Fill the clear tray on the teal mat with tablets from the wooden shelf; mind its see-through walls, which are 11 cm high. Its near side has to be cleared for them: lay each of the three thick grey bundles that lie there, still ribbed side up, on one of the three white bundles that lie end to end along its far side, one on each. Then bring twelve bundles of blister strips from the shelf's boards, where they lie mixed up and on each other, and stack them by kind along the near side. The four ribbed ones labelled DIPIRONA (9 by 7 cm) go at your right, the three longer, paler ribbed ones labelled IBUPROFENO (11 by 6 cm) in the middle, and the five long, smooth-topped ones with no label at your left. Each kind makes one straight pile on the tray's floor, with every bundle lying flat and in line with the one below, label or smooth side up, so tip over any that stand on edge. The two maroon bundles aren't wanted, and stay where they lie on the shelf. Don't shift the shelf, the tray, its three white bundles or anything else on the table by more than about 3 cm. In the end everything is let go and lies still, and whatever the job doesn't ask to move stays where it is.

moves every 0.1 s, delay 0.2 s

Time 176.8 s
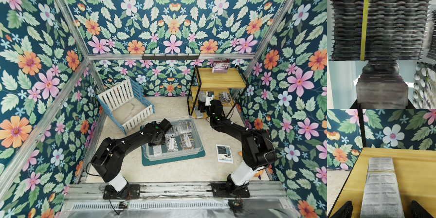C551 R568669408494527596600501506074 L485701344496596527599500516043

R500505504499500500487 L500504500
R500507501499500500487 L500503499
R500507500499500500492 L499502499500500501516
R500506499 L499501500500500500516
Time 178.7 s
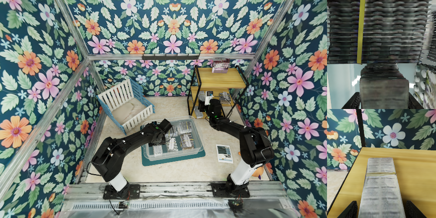C551 R568671410494528596600501506062 L485702344496596527599500516057

R500499500500500500466 L500485500
R500499500500500500466 L500470499
R500499500500500500482 L500464500
R500499500500500500486 L500454500
R500499500500500500486 L497451497
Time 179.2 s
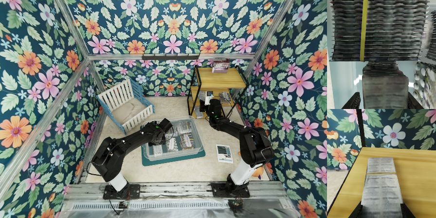C551 R568671410494528596600501506043 L486698345495596527599500516057

R500499500500500500486 L496462495
L497463497499499499500
L496463497499497498500
R500490499 L500457501500495495516
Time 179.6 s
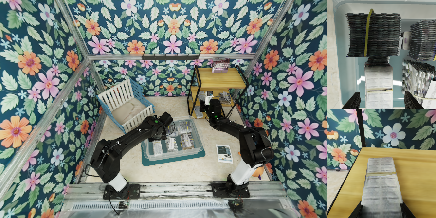C551 R568671410494528596600501506043 L486687345496596528599499516057

R500482498 L503456502500494492516
R500479483500499498490 L503462501499493492509
R499476469500499497490 L504468500498492492500
R499476463501499497490 L504476500498493493500
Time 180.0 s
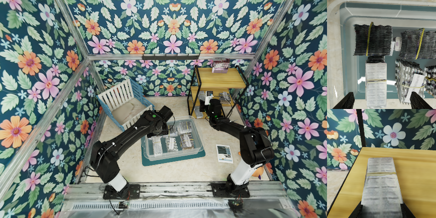C551 R568670410494529595600500506043 L488673348501595531598493519073

R497479459502498496490 L504481500498493493500
R495485457502498495490 L505483501498492493500
R496491453501498493490 L506481503498492492500
R498490465501499494490 L506484503499493493500
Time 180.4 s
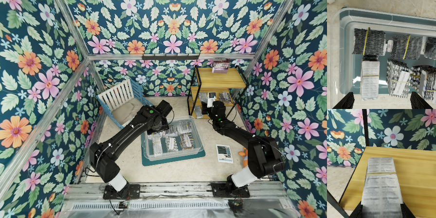C551 R568665397492529595600498509043 L489666349506595532596486524073

R496489467502499494490 L505485503499494493500
R493490465502498494490 L506485503499494493500
R490494456501497492490 L508481505500493491500
R493493466502498494490 L507484504500494492500
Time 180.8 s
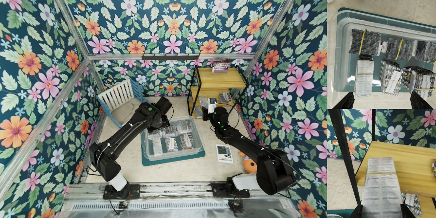C551 R566664385491529595599493512042 L491662350509594533594480529073

R490492469502498493490 L507486504500494493500
R486495469502498493490 L507486504500493493500
R480498462501497491490 L508483506500493492500
R486497470502498493490 L507486504500494493500
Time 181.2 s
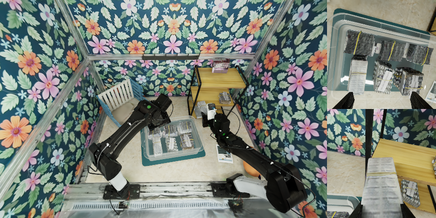C551 R561663374487529595598487517042 L492657352513592536591474533073

R485496475502499493490 L507487504500494493500
R481497477502498492490 L508488504500494493500
R473498473502496491490 L509487505501494492500
R481497478503498493490 L508489504501495493500
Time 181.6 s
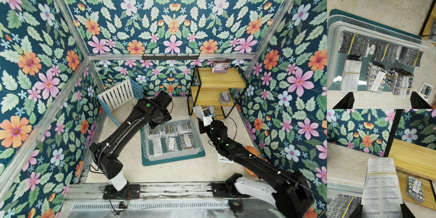C551 R552662365482529594595481524042 L494654354516591538588469537073

R482496482503499494490 L509490504501495493500
R479496483504499493490 L512488505502495492500
R470495480504496492490 L514487507502495491500
R477495486504497494490 L513489507502496492500
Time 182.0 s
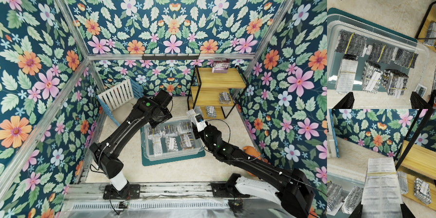C551 R542663358477528593592474531042 L495652354518590540585465540073

R477492489504498495490 L514492506502497493500
R473488490506498495490 L514494506502497493500
R464485487506496495490 L516495506503497493500
R470483490506496497490 L514495506503497494500
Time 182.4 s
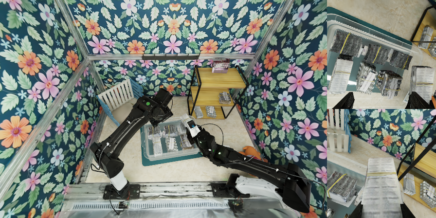C551 R533666352473530591586466537042 L496650356520589542582462543073

R476480494507498500490 L513500505502498495500
R480480496507499501490 L511504504501499496500
R479481496506499501490 L510507503
R480481496506499501490 L510505503
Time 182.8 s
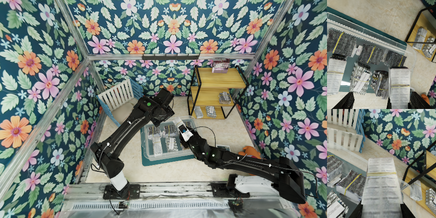C551 R524666348468530590581460542042 L499651357522587543580458543073

R484480498506500502490 L510501502501499497500
R487481498505500503490 L509500502501499497500
R489482499505500503490 L508500502
R489482499505500503490 L507502502
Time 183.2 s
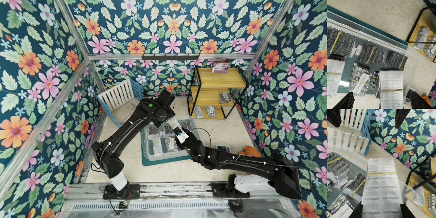C551 R518666346466530589579457544042 L500652357522587543580458543073

R488483499504500503490 L507503502
R488483498504500503490 L507503502
R490482499504501503490 L507501502
R494483500504501503490 L506500502
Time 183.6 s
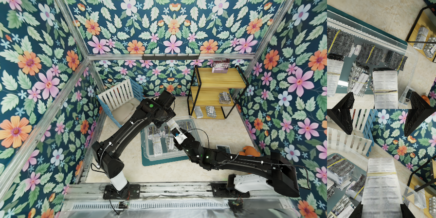C551 R516666345464529589577456545042 L501653357522587543580458544073

R496483501504502504490 L506500502
R497484502503502504490 L505500502
R497484501503502504490 L505500502
R497485501503501504490 L505500502
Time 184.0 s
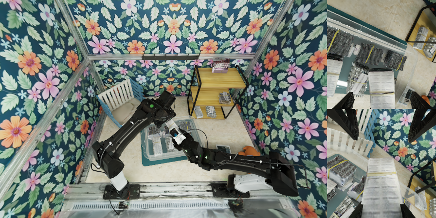C551 R515665345464528589577455545042 L501653357523587543579457544073

R497487501503501503490 L503501501
R499492501 L502500501
R499495500
R500498500
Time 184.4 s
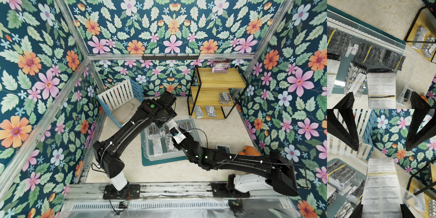C551 R514662345465525590579456543042 L502654357524587544579456544073

hold
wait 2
L507512500
L515525501
L514525501
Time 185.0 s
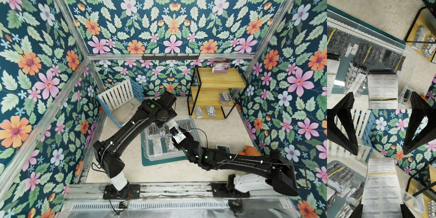C551 R514661345465525590579456543042 L503654358524587544578456544073

L512520503
L510514506502499498500
L506510505
L504507503
